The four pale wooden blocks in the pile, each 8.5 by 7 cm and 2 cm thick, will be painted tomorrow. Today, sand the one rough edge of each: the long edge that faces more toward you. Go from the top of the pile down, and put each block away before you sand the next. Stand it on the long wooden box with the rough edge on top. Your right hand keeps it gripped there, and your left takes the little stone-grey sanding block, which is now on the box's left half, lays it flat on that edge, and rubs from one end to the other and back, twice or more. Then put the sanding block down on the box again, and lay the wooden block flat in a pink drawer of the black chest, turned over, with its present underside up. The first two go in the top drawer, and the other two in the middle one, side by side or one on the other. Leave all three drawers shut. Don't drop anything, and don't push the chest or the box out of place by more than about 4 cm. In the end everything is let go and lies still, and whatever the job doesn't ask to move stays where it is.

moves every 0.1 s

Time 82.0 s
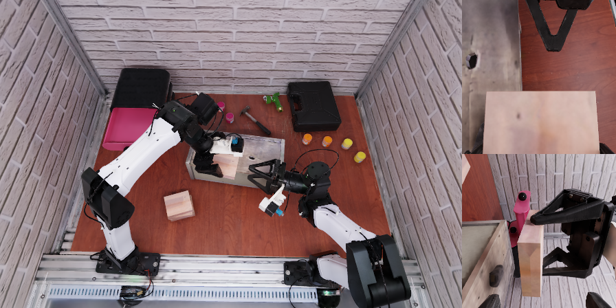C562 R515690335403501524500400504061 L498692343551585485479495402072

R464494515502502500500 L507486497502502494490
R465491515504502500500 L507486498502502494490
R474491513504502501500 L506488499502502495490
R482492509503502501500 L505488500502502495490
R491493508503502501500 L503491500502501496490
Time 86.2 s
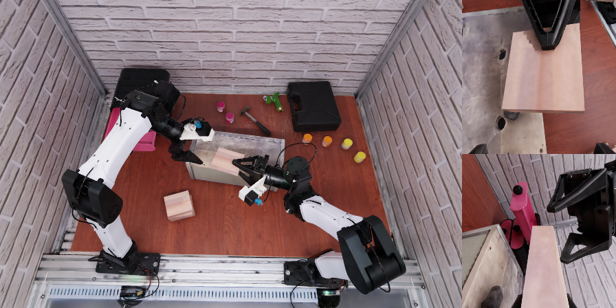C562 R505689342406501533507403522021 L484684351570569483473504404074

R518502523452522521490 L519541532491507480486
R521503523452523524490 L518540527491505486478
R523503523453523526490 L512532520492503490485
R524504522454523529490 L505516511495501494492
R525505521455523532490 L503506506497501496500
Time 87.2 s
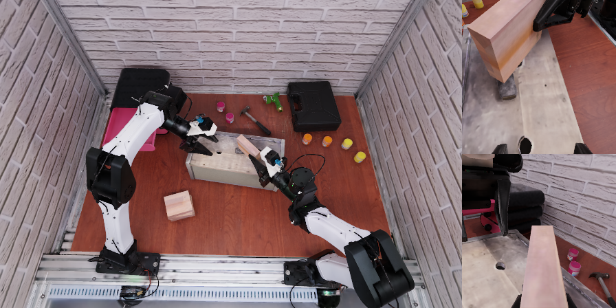C562 R521692354436504576576489564021 L490696361580553473467501406046

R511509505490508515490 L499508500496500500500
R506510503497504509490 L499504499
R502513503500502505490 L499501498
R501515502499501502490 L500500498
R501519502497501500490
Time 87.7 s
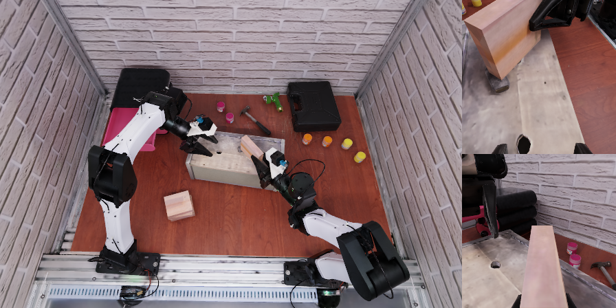C562 R523694355439500579579498561021 L490697361580552472467499405046

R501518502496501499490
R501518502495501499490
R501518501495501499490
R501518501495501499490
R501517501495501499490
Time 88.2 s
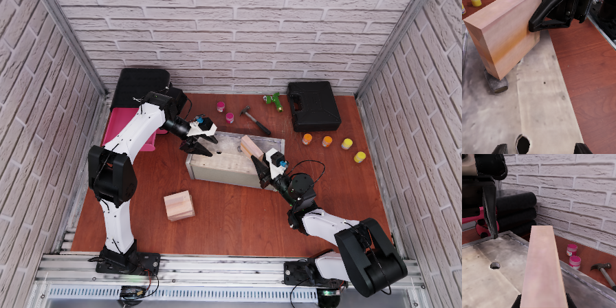C562 R523695355439499579579498561021 L490697361580552472467499405046

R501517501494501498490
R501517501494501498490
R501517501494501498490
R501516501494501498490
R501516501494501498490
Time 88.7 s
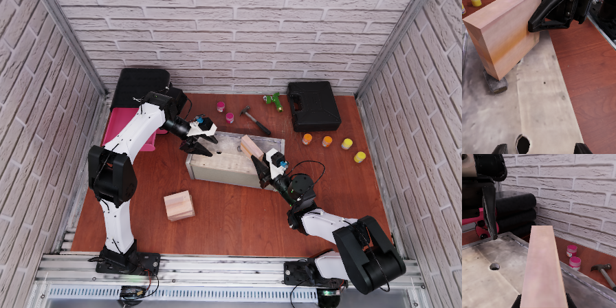C562 R523695355439498579579498561021 L490697361580552472467499405046

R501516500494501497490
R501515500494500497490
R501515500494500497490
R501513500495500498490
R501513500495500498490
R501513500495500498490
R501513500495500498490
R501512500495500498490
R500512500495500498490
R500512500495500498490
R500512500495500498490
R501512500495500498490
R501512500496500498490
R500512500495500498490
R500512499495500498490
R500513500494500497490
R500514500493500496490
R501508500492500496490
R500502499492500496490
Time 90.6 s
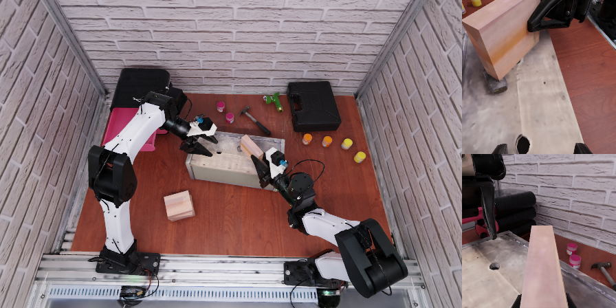C562 R523694355439501579579499561021 L490697361580552471467499405046

R504496498494500497490 L504500508501494500500
R508491496497500498490 L509499516502489500500
R516489494500501500490 L516496521503482500500
R523487494502502501490 L522486523506476499500
R527486494505503502490 L526479521508472499500
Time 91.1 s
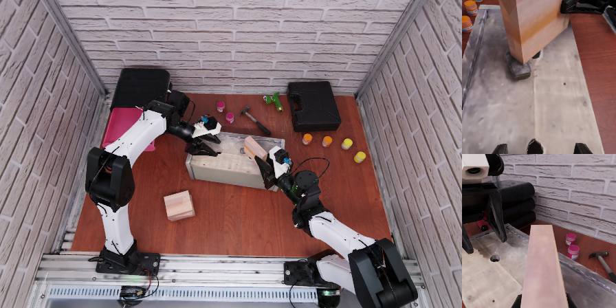C562 R527694353440507579580502560021 L494701363583553482483493402046

R529486496507505502490 L528476523508470498500
R522489498509504502490 L526479523508471498500
R516492500509504502490 L524484523507472498500
R509497500509503501490 L518488516506479499500
R507503502507503501490 L512488511506485499500
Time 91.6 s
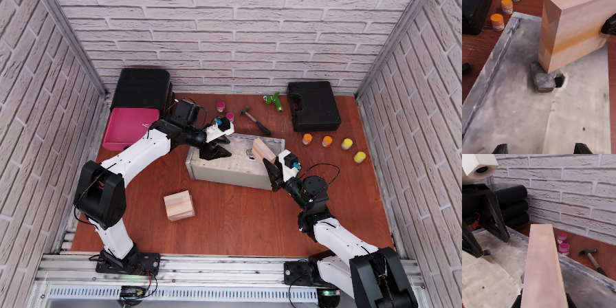C562 R532694352442503581581501558021 L504701364583555503509492401046

R507504502505503500490 L506485511507490499500
R507508502503503500490 L501484510508493499500
R507507503501503499490 L500483509509495499500
R507506503500503499490 L500483508509497498500
R506506503499503499490 L500483507508497498500
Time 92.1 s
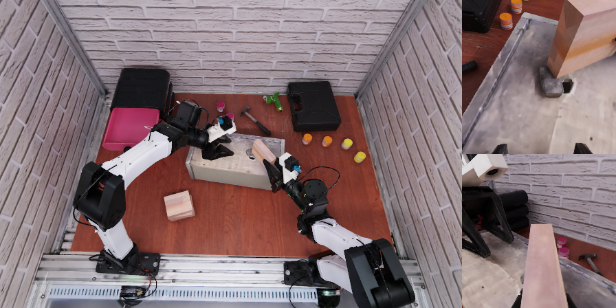C562 R532695351442500581581500558021 L504702365583556507514492401046

R506506503499503498490 L500484506508498498500
R506506503499503498490 L500485505507498499500
R506506503499503498490 L500490503505499499500
R506506503499503499490 L500497502
R506506503499503499490
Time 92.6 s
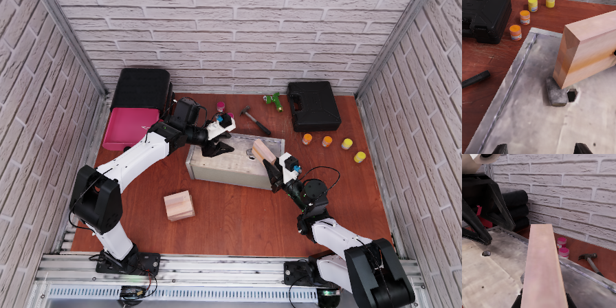C562 R532695351442500581581500558021 L504697367584553513516499401046

R506506503499503499490 L500503500
R506506503499503498490 L500502500
R506506503499503498490 L500502500
R506506503499503498490 L500502500
R506506503499503499490 L500502500
R506506503499503499490 L500502500
R506506503499503499490 L500502500
R506506503499503498490 L500502500
R506506504499503498490 L500502500
R506507503497503498490
R506508503496503498490
R506503503495503497490
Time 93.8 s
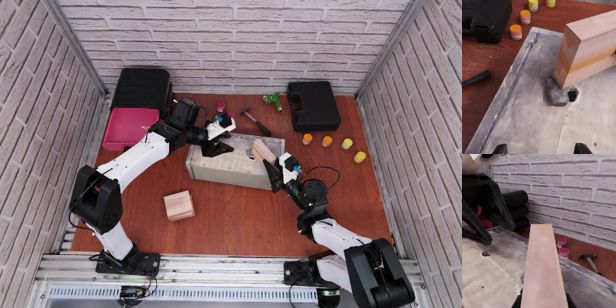C562 R532695351442500581581500558021 L504697367584553513516499401046

R506501504493503497490
R506494503494503497490
R506487503496503498490
R507481501499502499490 L503501500499499500500
R506474500502500499490 L505501500500498500500
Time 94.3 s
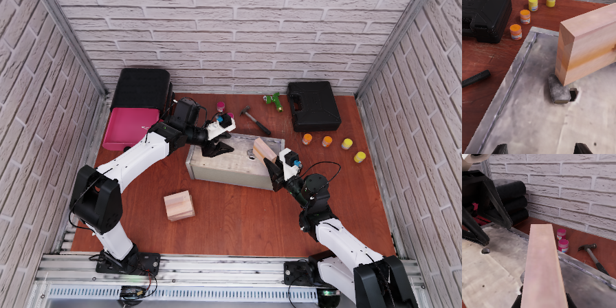C562 R533693352443509581582504557021 L504697366584553513516499401046

R511471499505499500490 L511500498500497500500
R515467497507498501490 L516500497500496500500
R521467497510498502490 L519501495500496500500
R523465497512498502490 L519501494500496500500
R520466499513499501490 L514502496501496500500
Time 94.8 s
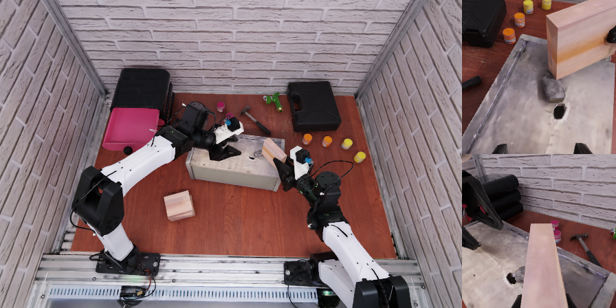C562 R541693351444514582583508555021 L511697363583554513516498401046

R515464499515500500490 L510502497501497500500
R507464499516499500490 L504501501501497500500
R504464500516499499490 L502499503501497500500
R502464500516499499490 L501499503
R501464500516499499490 L501498503
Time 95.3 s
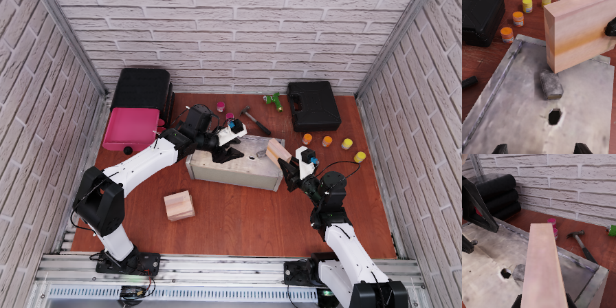C562 R544693351444514582583509555021 L512698362583554513518497402046

R501464500516500499490 L501498503
R501464500516500499490 L501498503
R501464501516500499490 L501498502
R500465502516499500490
R499465502516499501490
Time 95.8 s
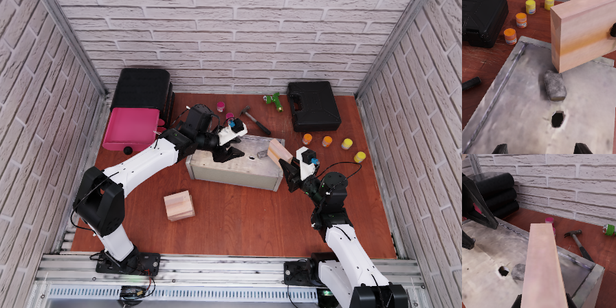C562 R545693351445515582584508554021 L513698363583554515519498402046

R498465502515499501490
R497466501515499501490
R497466501515499501490
R498468502514499501490
R498473502512499501490
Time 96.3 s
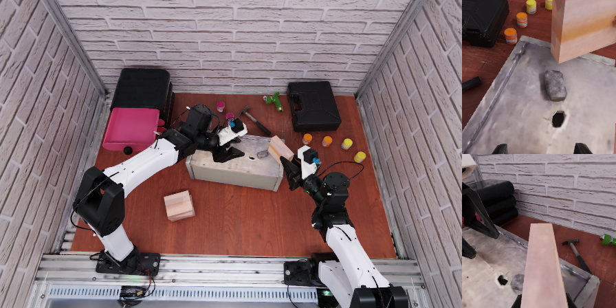C562 R545689351445510583584504555021 L513698363583554515519498402046

R499480501509499501490
R499487500506499501490
R499493500504499501490
R499497500
hold
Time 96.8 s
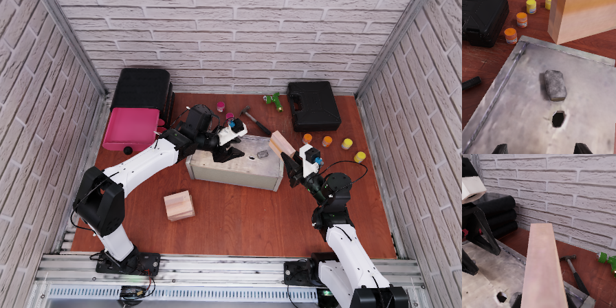C562 R545683351445502583583500555021 L513698363583554515519498402046

R500504500
R500506500
R500506500497500500490
R500506500
R500506500
R501506500
R501505500
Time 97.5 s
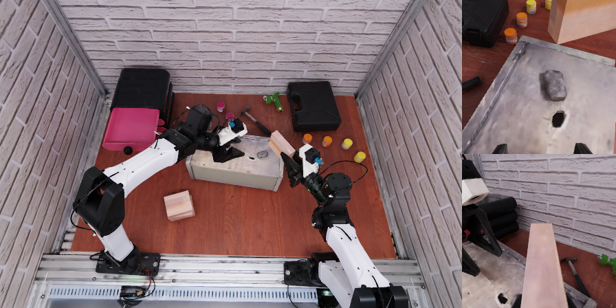C562 R545683351444502583583499556021 L513698363583554515519498402046

R500505500
R500504500
R500503500
hold
hold
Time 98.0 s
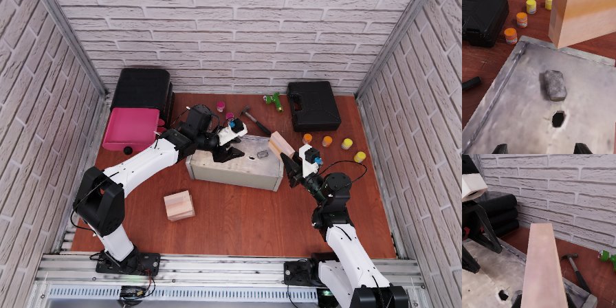C562 R545684351444503583583501556021 L513698363583554515519498402046

hold
R501500500 L504500501501498500500
R502500500500499500490 L508500503501496499500
R507499502 L518503503501494499500
R511499504 L526504503501492499500
R511499505 L532509502501492499500
R508496504502499500490 L534515503500492500500
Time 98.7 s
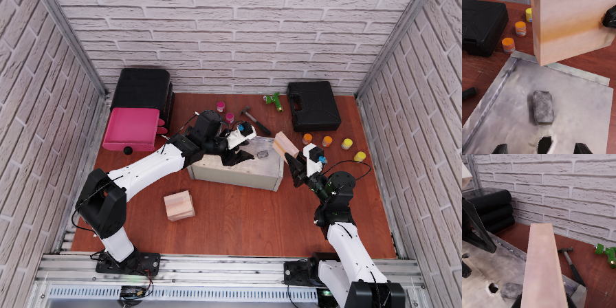C562 R549687353445506584584503554021 L521697359583552519523500403046

R503492502503499500490 L529521508499493501500
R500488501505499500490 L524523511499495502500
R499487500505498500490 L519517514500496501500
R499487500505498500490 L518510515501497500500
R499488500505499500490 L518507514501497499500
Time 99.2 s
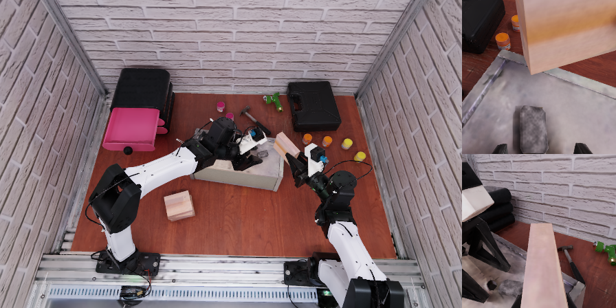C562 R549687353445506583583503555021 L528703359581555520525499403046

R499488501505499500490 L517508513
R499489501504499500490 L514509511
R499491501503499499490 L511509510
R500494501 L509507509
R500498500 L508505509
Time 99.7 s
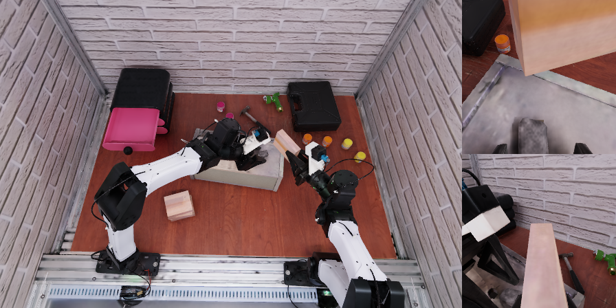C562 R549684353444503583583501556021 L531705360581554521526499403046

L507504509
R501502500 L507505509
L507505508
R500502500 L507505509
L505505507
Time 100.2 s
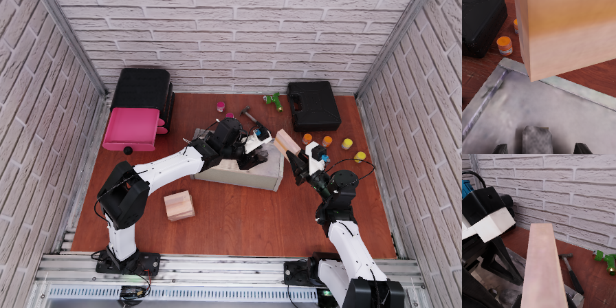C562 R549684353444503583583501556021 L532706362581554522527499404046

L502503504
hold
hold
hold
hold
hold
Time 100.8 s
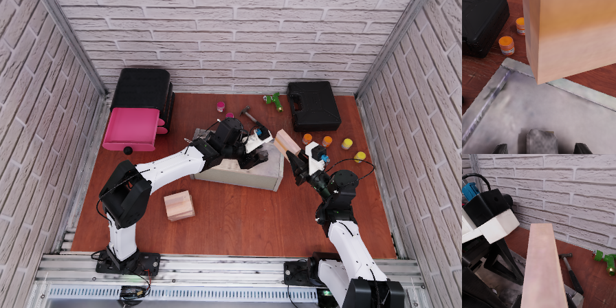C562 R549684353444503583583501556021 L532706362581554523527499404046

hold
hold
hold
hold
hold
L500500500500501500461
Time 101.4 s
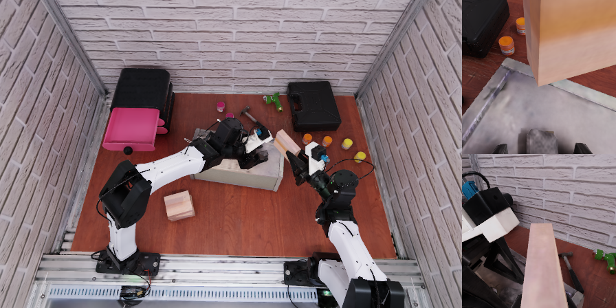C562 R549684353444504583583501556021 L532706362581554523527499404036

L500500500500501500461
L500500500500501500481
L500501499500501500486
L500502499499501500486
L500501499500501500486
L498499498499501501490
L496498496
L490490497498499502490
